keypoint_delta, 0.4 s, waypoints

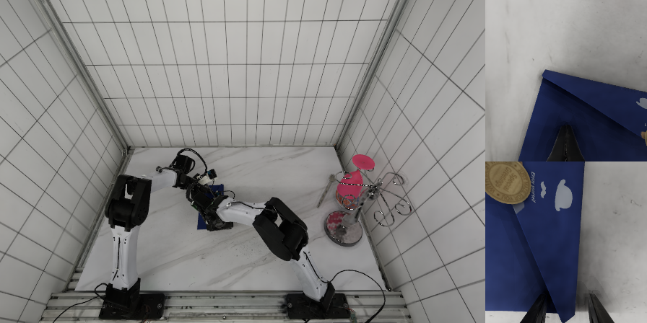R -93 882 417, -1 96 29, 99 -2 11, 40. L -158 883 578, 62 76 18, 28 0 -96, 0. Camera 898, 0 76 65, 100 0 0

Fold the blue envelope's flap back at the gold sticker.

R533493506481485518455500511 L499509494490508496489508496
